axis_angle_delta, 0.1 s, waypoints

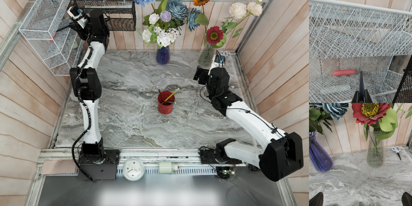R 367 -236 252, 95 -8 -30, -11 -99 -10, 94. L 585 444 334, 30 95 0, 95 -30 11, 6. Camera -158 26 881, 48 0 -88, 0 -100 0

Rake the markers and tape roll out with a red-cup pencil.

right position: 0.0 0.0 0.0
left position: -2.9 0.0 1.0; rotation: 0.02 0.98 0.21 2.7; gripper: 0.0
